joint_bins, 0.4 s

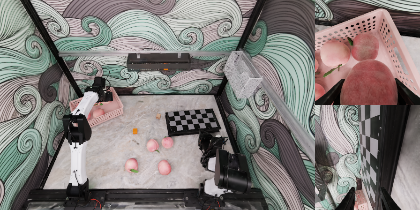R joints -16 86 10 56 -19 83, 338 -337 83, 94 9 -32, -32 -3 -95, 37. L joints -2 139 131 -49 -9 -10, 602 305 118, 54 13 -83, 18 -98 -3, 72. Camera -124 -68 902, 65 0 -76, 0 -100 0

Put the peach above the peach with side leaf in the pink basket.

128 128 128 128 128 128 98 126 132 92 168 127 125 178
